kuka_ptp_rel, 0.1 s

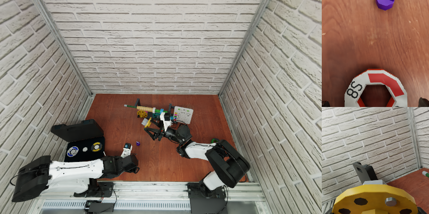R joints 37 87 29 71 -33 23, 265 5 265, 34 92 19, 92 -28 -28, 76. L joints -67 68 25 -28 -25 -53, 146 136 38, 50 -10 -86, -18 -98 1, 89. Camera -112 -58 881, 63 0 -78, 1 -100 0

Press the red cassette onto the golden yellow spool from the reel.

R: GRIP(68.8)
L: PTP_REL {A1 0.35, A2 0.32, A3 -0.43, A4 0.85, A5 0.04, A6 0.35}
L: GRIP(89.6)
